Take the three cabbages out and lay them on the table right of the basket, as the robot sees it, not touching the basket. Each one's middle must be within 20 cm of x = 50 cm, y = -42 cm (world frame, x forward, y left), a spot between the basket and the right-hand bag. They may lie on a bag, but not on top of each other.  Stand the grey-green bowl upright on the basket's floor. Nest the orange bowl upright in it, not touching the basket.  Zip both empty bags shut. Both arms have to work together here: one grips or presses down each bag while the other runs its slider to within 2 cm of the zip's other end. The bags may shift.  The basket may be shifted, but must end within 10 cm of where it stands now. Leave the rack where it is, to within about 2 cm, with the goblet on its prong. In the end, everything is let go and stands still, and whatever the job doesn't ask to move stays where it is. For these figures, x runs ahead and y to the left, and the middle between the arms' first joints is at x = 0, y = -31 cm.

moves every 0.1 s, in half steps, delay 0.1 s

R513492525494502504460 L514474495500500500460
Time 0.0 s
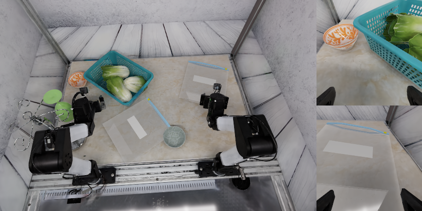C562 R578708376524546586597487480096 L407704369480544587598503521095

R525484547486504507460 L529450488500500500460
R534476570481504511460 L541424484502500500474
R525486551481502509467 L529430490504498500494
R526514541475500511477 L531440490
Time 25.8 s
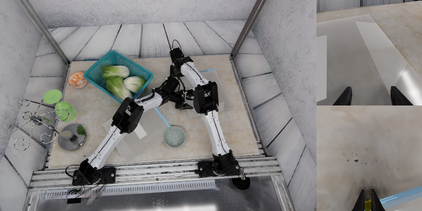C562 R531724426504589545600498494011 L551724370589545492489504401051

R494498500 L479618449471500526500
R496498500 L479618449471500526500
L479618449471500526500
L479618449471500526500
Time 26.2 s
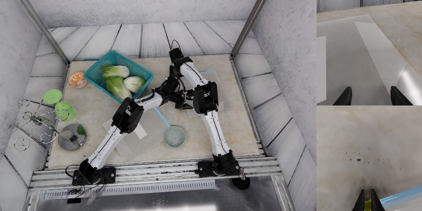C562 R530724426504589545600498495011 L551724370589545492489504401051

L479618449471500526500
L479618449471500526500
L479618449471500526500
L479618449471500526500
R504498502 L479618449471500526500
R504498502 L479618449471500526500
R494498500 L481618449471500526500
R488498497 L479618449471500526500
R482498497 L479618449471500526500
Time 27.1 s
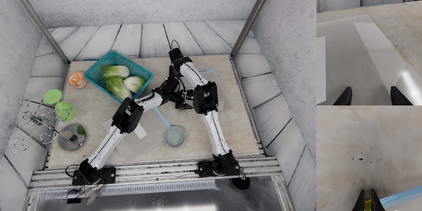C562 R529724426503589545600498496011 L551724370589545492489504401051

R484498497 L479616449471500526500
R482498497 L479618449471500526500
R478502497 L479618447471500526500
R474502495 L479618447469500526500
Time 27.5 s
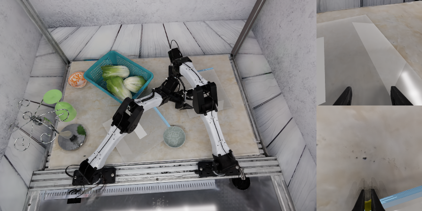C562 R528723425502589545600498498011 L551724370589545492489504401051

R474502495 L479618447469500526500
R478502497 L479618447469500526500
R484502497500506500490 L479620447469500526500
R488504499500508500490 L481618447469500526500
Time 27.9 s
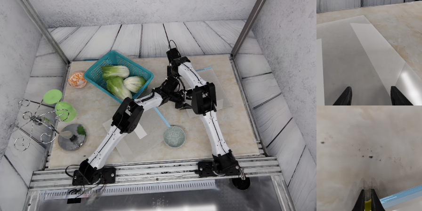C562 R526723425502590545600498500011 L551724370589545492489504401051

R490504499502508500490 L481620447469500526500
R492504500502508500490 L481620447469500526500
R492504500502508500490 L479620447469500526500
R494504500502508500490 L479620447469500526500
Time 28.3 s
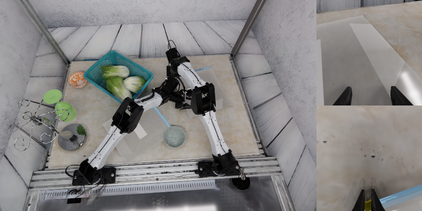C562 R525723425502590544600498501011 L551724370589545492489504401051

R496504500502508502490 L479620447469500526500
R498504502502506502490 L481620447469500526500
R500504502 L481620447471500526500
R502504502 L481620447471500526500
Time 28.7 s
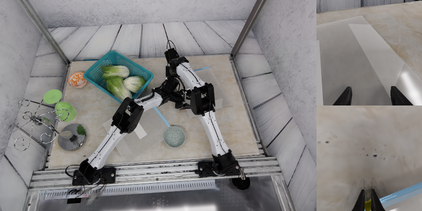C562 R524723424503589545600498498011 L551724370589545492489504401051

R502504502 L479620447469500526500
R502506500 L479620447469500526500
R502502500500500500514 L479620447469500526500
R500500498500498498514 L481618447469500526500
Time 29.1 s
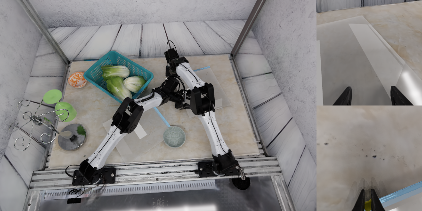C562 R524724425503589546600499496012 L551724371589546493490504401051

R502492498500496498511 L481618445471500526500
R519498483490494491500 L481612447475502525500
R541480476489494487500 L486580463483502517500
R552460473489496487500 L493546478491502510500
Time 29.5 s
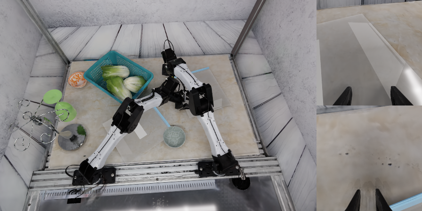C562 R517721428498585553600505496023 L551725370588546492490502400051

R562436465493490488500 L497512486498502504500
R570418460497484490500 L502480496504502498500
R568436464495484488500 L487460483504502504500
R561460477493486488500 L470440470502500508500
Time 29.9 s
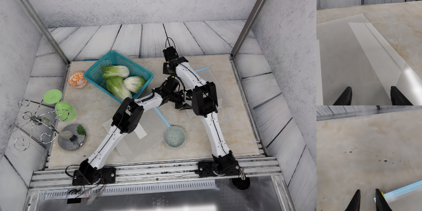C562 R519712425495583555600508498023 L550725370588546492490502400051

R551496483489488485500 L464430466501500510500
R542526464483480483500 L452430465505498512500
R537530452483470483500 L444434471509498513500
R533524446485464483500 L432442468511498515500
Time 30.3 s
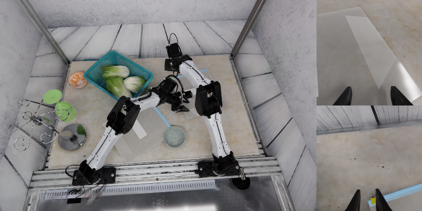C562 R520708426491580559599510502023 L543723364583555491492496400051

R532502458489468485500 L451446481512500509500
R528488463495466488500 L447450483512498509500
R526490461497464490500 L437454485511496511500
R527504449495460488500 L421458478509496515500
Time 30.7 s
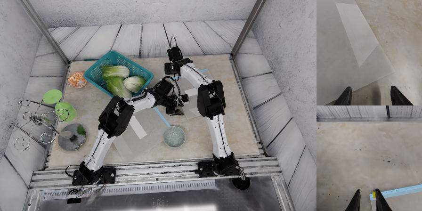C562 R518709422483580558598510514023 L533721357576564492493495400051

R528508457493466488500 L442450491512498509500
R526508459493466488500 L444450493514498509500
R524506457495464488500 L437456487511496513500
R523510449495460488500 L421462474509496517500
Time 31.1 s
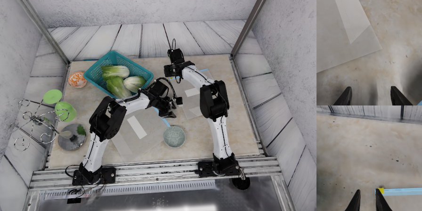C562 R515708419474578557595511528023 L522719352569572494496495400051

R528508455493466488500 L441460485509496511500
R526506457495464488500 L441460487509498511500
R524508455495464490500 L437464485509496513500
R523512447495460490500 L421468474507496516500
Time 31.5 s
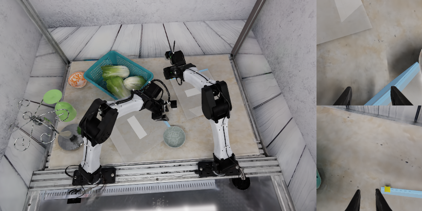C562 R512708415465576555590512541023 L511718347561579495499495400051

R525512453495466490500 L439468483507496512500
R523510453497464490500 L439468485509496515500
R523510451497462490500 L435474482509496517500
R521510447497458490500 L419478472507494522500
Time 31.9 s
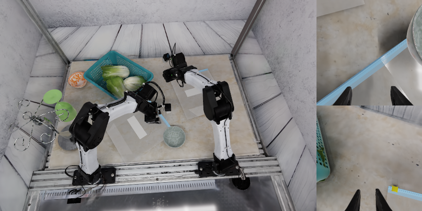C562 R509708411456574551584512553023 L501717342551586497501496400051

R524510455495466490500 L441476483505496516500
R523512451497464490500 L443488485505496510500
R519514445496460492500 L441504483506498508500
R519516441496458492500 L435512476506498508500
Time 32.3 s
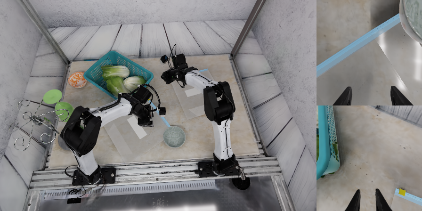C562 R506707408448572546575512565023 L490717338541591498504496400051

R513514439498452494500 L460498492508500502500
R508512432500446494500 L488482507510500495500
R504512426502440496500 L503474516511500491500
R502510422502438498500 L507476514511500491500
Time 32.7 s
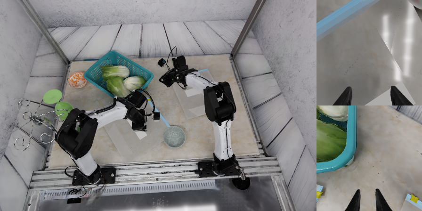C562 R503708402438569538561511579023 L482721334536593497505495400051

R500512420502436498500 L507476514511500491500
R500514418500436498500 L507476514511502491500
R501518416498434498500 L507478514508500492500
R500520418498434498500 L507486510504500494500
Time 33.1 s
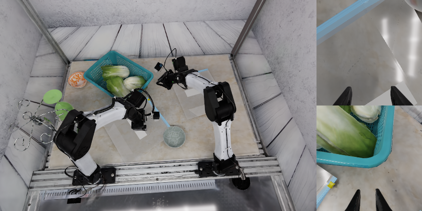C562 R498706396428565525538506592023 L482719335537593500505497400051

R502524424498434500500 L506494504
R502540422494434498500 L506496502
R504554418490434497500 L506498500
R507556416488434497500 L504498500
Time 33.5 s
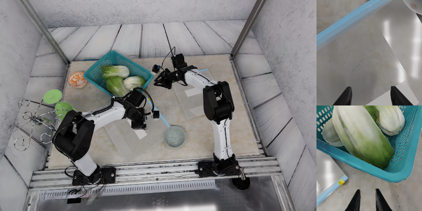C562 R494703392421561511511497599023 L483718335538592501505499400051

R508554418486444497500 L504498500
R510550422484456497500 L504498500
R514548425480466495500 L504498500
R516542435480472495500
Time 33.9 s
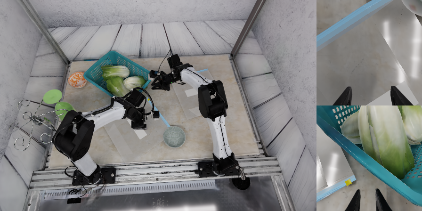C562 R490706387420560495489493599023 L483718335539592501505499400051

R517540443480476495500
R521540447480480495500
R521540447478482495500
R521540447478482495500
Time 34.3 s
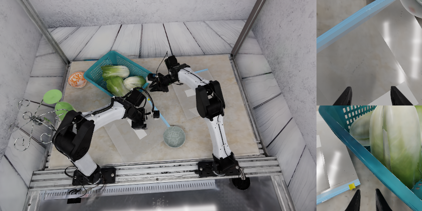C562 R487708385420560490481490598023 L483718336539592501505499400051

R523538451478484495500
R526534455478488495500
R530530458476490495500
R532530460476490495500
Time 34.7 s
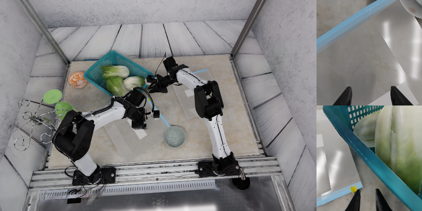C562 R486709383421559488477490597023 L483718336539592501505499400051

R532530460476492495500
R532530460476492495500
R530528460478492493500
R528524463478494493500
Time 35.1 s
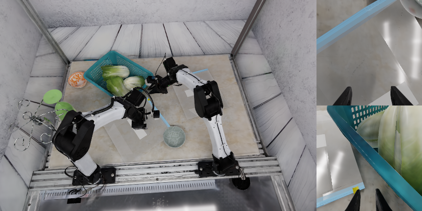C562 R486710382420559485475491596023 L483718336539592501505499400051

R526518471482498493500
R521510477484500493500
R513506479486500493500
R509504480488500493500
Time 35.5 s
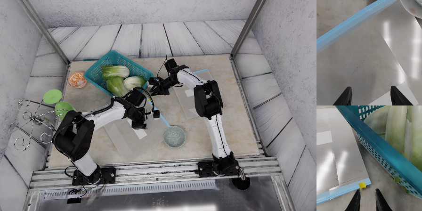C562 R489712380421559481473496596023 L483718336539592501505499400051

R505502484492500496500
R502502492
hold
hold
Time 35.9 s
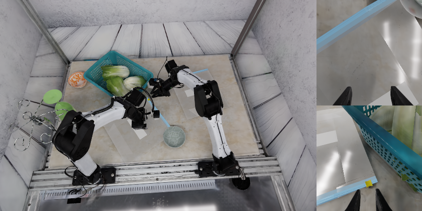C562 R490713378423560478473501596023 L483718336539592501505499400051

R498496502
R498496502
hold
hold
R498496502
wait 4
R486514499
R474528497
R468538494
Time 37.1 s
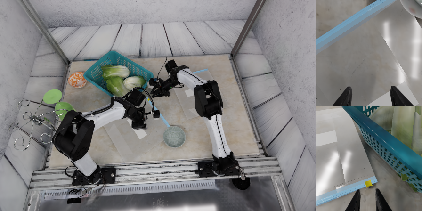C562 R489713378422559478473500596023 L483718336539592501505499400051

R472534494
R480538497
R488544499
R492552498
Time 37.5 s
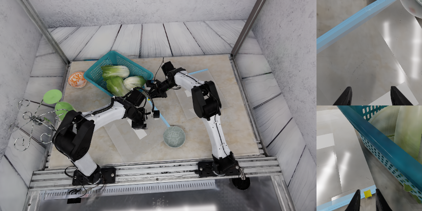C562 R485715377422559479473498596023 L483718336539592501505499400051

R494550498
R494548498
R496546498
R498546496
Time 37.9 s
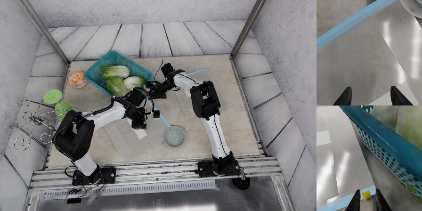C562 R484718377422559479473498596023 L483718336539592501505499400051

R500548496
R500546496
R500540496
R500534494
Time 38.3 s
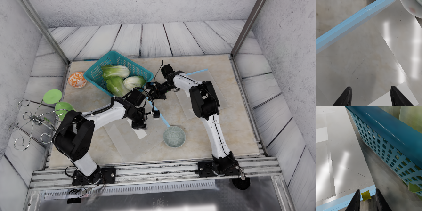C562 R484720377422558480474498596023 L483718336539592501505499400051

R500532494
R500530496
R500530496
R500526496
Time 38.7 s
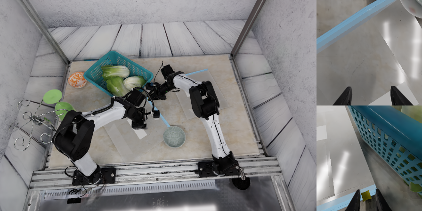C562 R484722377422559480474498596023 L483718336539592501505499400051

R500516496
R500506498
R500504498
R500504498
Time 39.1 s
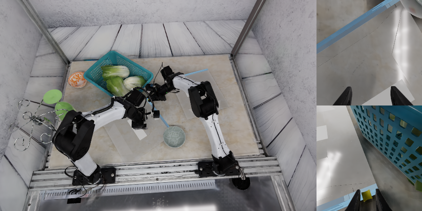C562 R484724377422559479474500596023 L483718336539592501505499400051

R500504498
R500504498
R500504498
R500504498
R500504498
R502504498
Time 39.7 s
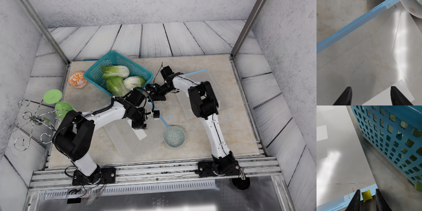C562 R484724377422559479473499596023 L483718336539592501505499400051

R502504498
R502504498
R502504498
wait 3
R502504498498500500476
R502504498498500498476
R502504500500502498488
R502504500500502498488
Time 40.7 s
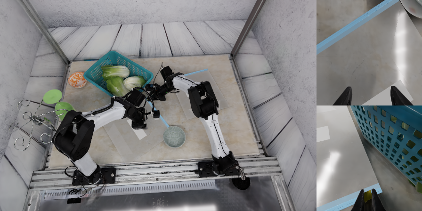C562 R484724377422559479473500596013 L483718336539592501505499400051

R502504500500500498488
R504502500
R504502502
R504502500
R504502500
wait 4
R519494515500500492490
R537486528503500488490
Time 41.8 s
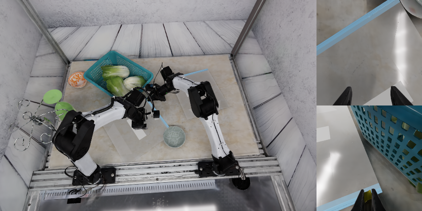C562 R484724376422559478473500596013 L483718336539592501505499400051

R554486543503500488490
R567488554503502490490
R577490560503502490490 L500516500
R577490558503500490490 L500534500
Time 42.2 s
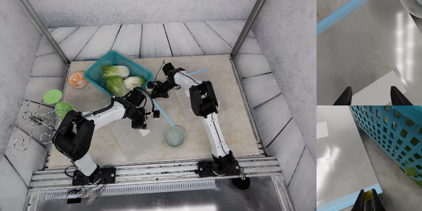C562 R490724382427565479473500596013 L483718336539592501505499400051

R552490535 L496548498
R527490514 L492556494500500502500
R512490503 L481554485496500508500
R506490502 L475546483493500512500
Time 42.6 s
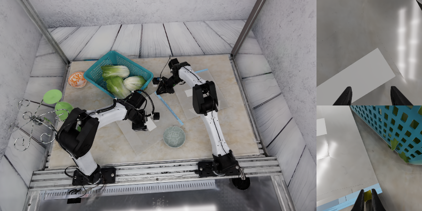C562 R498724388430569480472501596012 L483724335538592499505497400051

R504490504 L469544476493500516500
R504488504498504504490 L469540476493500516500
R504488504498504504490 L463544474491498518500
R502488504498504504490 L460548470491498520500
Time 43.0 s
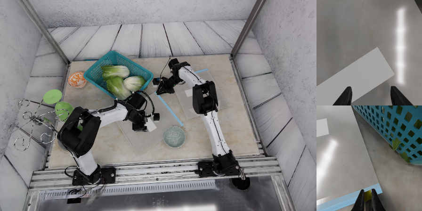C562 R498724388431569479471499596012 L483725335538592499505497400051

R502488504498504504490 L458552468489498521500
R502490502498504504490 L454554463487498523500
R500490502 L450558459485498525500
R500490502 L446562457483498527500
R498490502 L442566453482498529500
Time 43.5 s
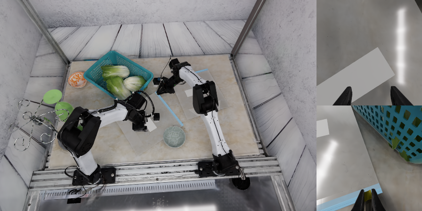C562 R498724388430569479472500596012 L483725335538592499505497400051

R498490502 L442566453482498529500
R498490502 L442566453482498529500
R498490502 L442566453482498529500
R498490502 L442566453482498529500
